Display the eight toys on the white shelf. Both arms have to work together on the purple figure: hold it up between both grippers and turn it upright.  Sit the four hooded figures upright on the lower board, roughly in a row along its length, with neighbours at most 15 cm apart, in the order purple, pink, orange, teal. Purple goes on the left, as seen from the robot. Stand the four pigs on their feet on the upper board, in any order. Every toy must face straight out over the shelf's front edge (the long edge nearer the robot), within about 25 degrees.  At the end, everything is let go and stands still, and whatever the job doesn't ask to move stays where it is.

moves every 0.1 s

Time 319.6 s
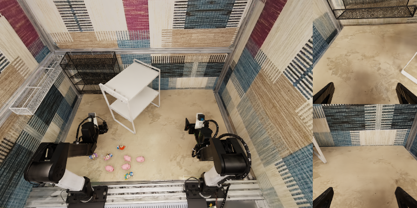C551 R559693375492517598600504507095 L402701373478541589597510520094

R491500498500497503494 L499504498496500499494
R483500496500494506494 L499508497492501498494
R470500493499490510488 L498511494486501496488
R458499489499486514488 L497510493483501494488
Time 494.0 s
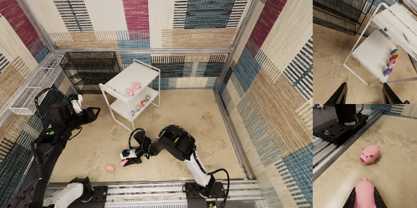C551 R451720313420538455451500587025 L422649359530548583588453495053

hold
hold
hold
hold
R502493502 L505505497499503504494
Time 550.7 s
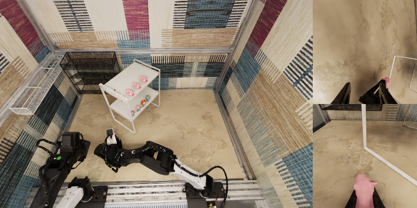C551 R431710354477536590597505522021 L404690329484579559526446580042

R505526495500503494500
R505526494500503493500
R505525494500502493500
R504519494500502494500
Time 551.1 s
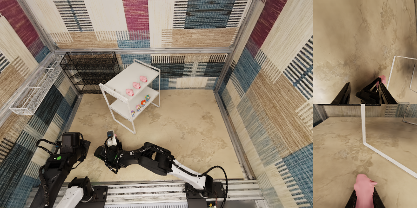C551 R431715353479537591598504521021 L404690329484579559526446580042

R505517495500502494500
R505517496500502495500
R505520496500502494500
R506521496500501494500
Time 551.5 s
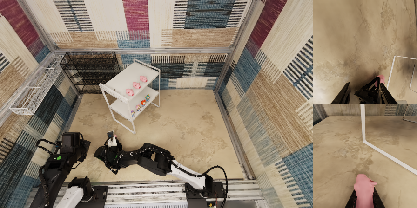C551 R431717353479537591598505520021 L404690329484579559526446580042

R505518496501501494500
R505514496501501495500
R505513496501501494527
R506514496500501494527
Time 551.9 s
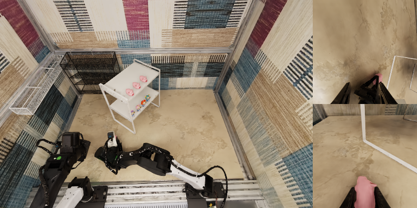C551 R431717353479536591598506520031 L404690329484579559526446580042

R506515496500501493517
R506513496500501494500
R505509498500501495500
R504504499500500496500
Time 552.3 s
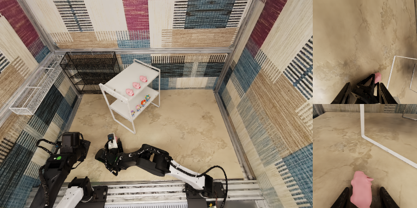C551 R432721352481537591598501519047 L404690329484579559526446580042

R502501501
hold
hold
hold
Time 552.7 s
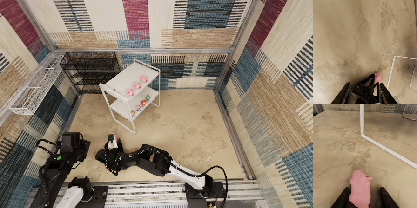C551 R433721352482537591598500520047 L404690329484579559526446580042

hold
hold
R501497495
R502495489
R504492485498499500500
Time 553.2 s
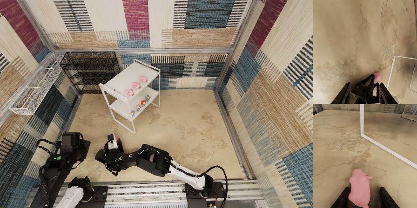C551 R433721351482537591598499520047 L404690329484579559526446580042

R505490483497497500500
R505488488496496500500
R504487493495494500500
R501486498494493501500
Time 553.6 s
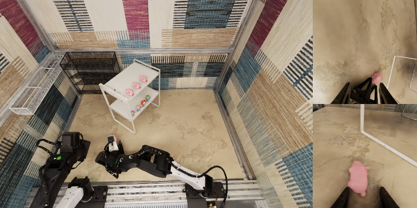C551 R434721348481539590598497522047 L404690329484579559526446580042

R500486500494492501500
R499485502494491501500
R498484504495491502500
R498484505495491503500
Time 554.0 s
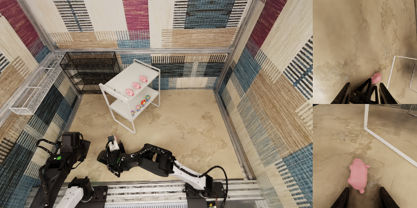C551 R435721348477544587596495529047 L404690329484579559526446580042

R497483506496491504500
R496482505496491504500
R495481504496491504500
R495480504496491505500
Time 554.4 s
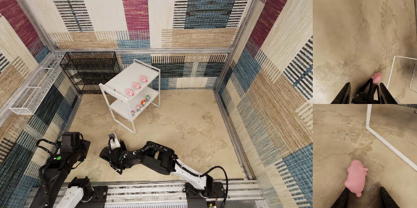C551 R436721349472548583594494535047 L404690329484579559526446580042

R495479504497490505500
R495478504497490506500
R494477504498490506500
R494476504498490507500
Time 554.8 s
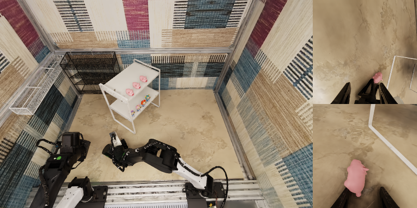C551 R437721351468551579591494541047 L404690329484579559526446580042

R493475503498490507500
R493474503499490507500
R492472503499490508500
R492471503500490508500
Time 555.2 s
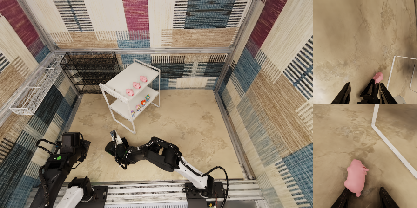C551 R437721352463554576588494548047 L404690329484579559526446580042

R492470503500489508500
R492469502500489509500
R493469502500488509500
R492470501500490509500
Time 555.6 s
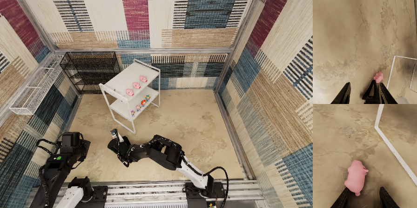C551 R438720353457555571584494555047 L404690329484579559526446580042

R491471500501493509500
R490472499501495509500
R491474499501496509500
R493474500501497509500
